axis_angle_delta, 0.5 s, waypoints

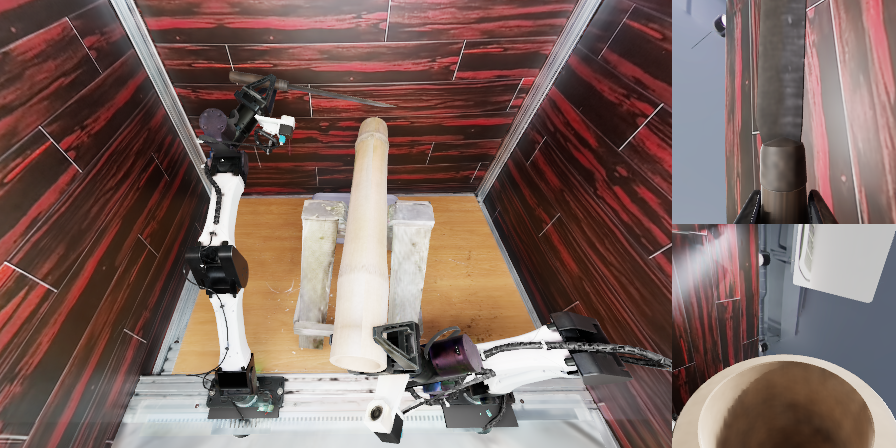R 5 31 460, 5 68 74, -9 -73 68, 76. L 574 211 571, 65 -60 47, 62 6 -79, 25. Camera -118 58 878, 63 0 -78, -1 -100 -1

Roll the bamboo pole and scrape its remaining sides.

right position: 0.3 0.2 -0.2; rotation: -0.39 0.83 -0.40 1.0; gripper: 3.6
left position: 0.9 -0.6 -1.4; rotation: -0.01 0.99 -0.13 3.2; gripper: 0.0
